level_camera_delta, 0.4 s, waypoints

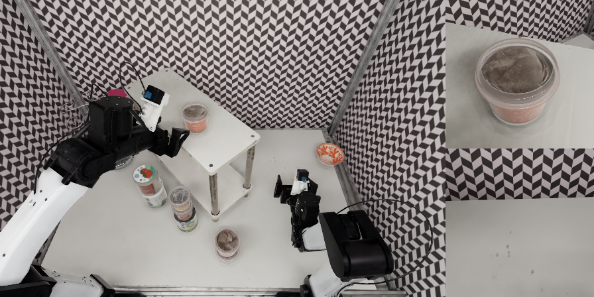R 247 756 485, 3 18 98, 100 0 -3, 90. L -137 452 450, 48 43 77, 85 0 -53, 89. Camera 883, -1 77 64, 100 1 0

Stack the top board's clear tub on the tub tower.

R500500500 L552537581501500499501
